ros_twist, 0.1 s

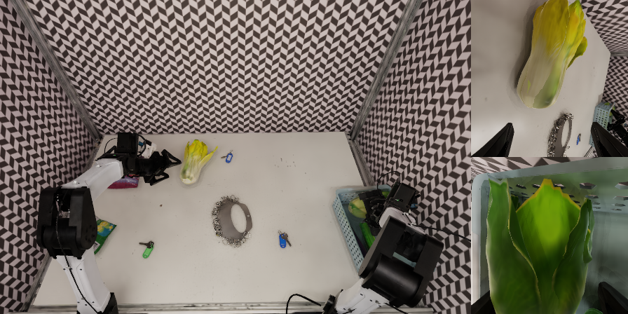R 333 -504 53, 57 -16 -81, -81 -26 -52, 92. L 475 186 110, 40 -64 -66, 18 -65 74, 82. Camera -109 -48 883, 64 0 -77, -1 -100 -1

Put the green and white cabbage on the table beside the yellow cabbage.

right_twist: {linear: {x: 0.003, y: 0.004, z: 0.001}, angular: {x: 0.00, y: 0.00, z: 0.00}}
right_gripper: {position: 0.093}
left_twist: {linear: {x: 0.000, y: 0.000, z: 0.000}, angular: {x: 0.00, y: 0.00, z: 0.00}}
left_gripper: {position: 0.082}
